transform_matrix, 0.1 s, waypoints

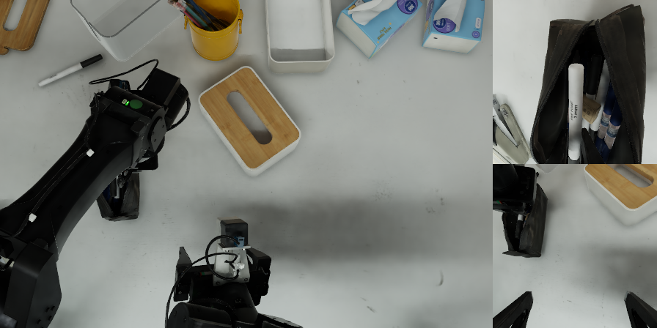R 189 42 125, 68 28 -68, 11 -95 -28, 88. L 350 220 69, 6 45 -89, 14 -89 -44, 10. Camera 153 6 868, 23 -2 -97, 0 -100 2
right matrix: 0.726 0.107 0.680 0.189 -0.118 -0.954 0.277 0.042 0.678 -0.281 -0.679 0.125; gripper: 0.088
left matrix: 0.989 0.136 0.061 0.350 0.094 -0.889 0.449 0.220 0.116 -0.438 -0.892 0.069; gripper: 0.010

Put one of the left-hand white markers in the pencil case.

right matrix: 0.730 0.102 0.676 0.189 -0.114 -0.957 0.268 0.043 0.674 -0.272 -0.686 0.126; gripper: 0.089
left matrix: 0.993 0.118 0.029 0.347 0.090 -0.874 0.477 0.238 0.082 -0.470 -0.879 0.056; gripper: 0.005
